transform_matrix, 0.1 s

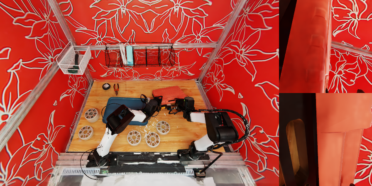R 392 -276 78, 85 15 -50, 49 10 87, 43. L 397 -145 97, 75 -62 -25, 30 -2 95, 69. Camera -143 45 865, 64 -2 -77, -5 -100 -2
right matrix: -0.181 0.488 0.854 0.392 0.983 0.097 0.153 -0.276 -0.008 0.868 -0.497 0.078; gripper: 0.043
left matrix: 0.597 0.298 0.745 0.397 0.785 -0.023 -0.619 -0.145 -0.168 0.954 -0.248 0.097; gripper: 0.069

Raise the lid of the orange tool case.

right matrix: -0.164 0.402 0.901 0.401 0.987 0.065 0.150 -0.277 0.002 0.913 -0.407 0.079; gripper: 0.044
left matrix: 0.594 0.298 0.747 0.396 0.787 -0.022 -0.616 -0.146 -0.168 0.954 -0.248 0.095; gripper: 0.070
